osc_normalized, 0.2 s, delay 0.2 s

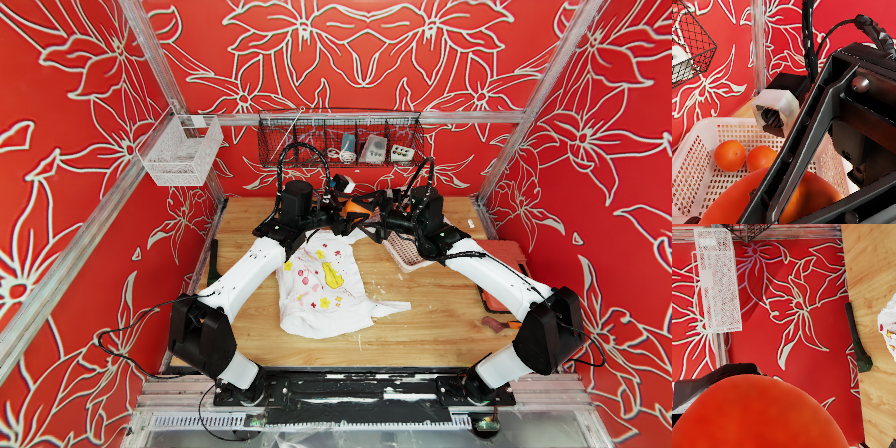R 371 9 326, 44 88 -20, -10 -17 -98, 92. L 375 13 343, 44 -88 -19, -89 -45 2, 67. Camera -126 68 875, 64 1 -77, 0 -100 -1

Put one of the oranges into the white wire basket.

[-0.021, -0.236, -0.052, -0.115, 0.005, -0.099, -1.00, -0.062, 0.237, 0.094, 0.002, 0.007, 0.120, -0.03]
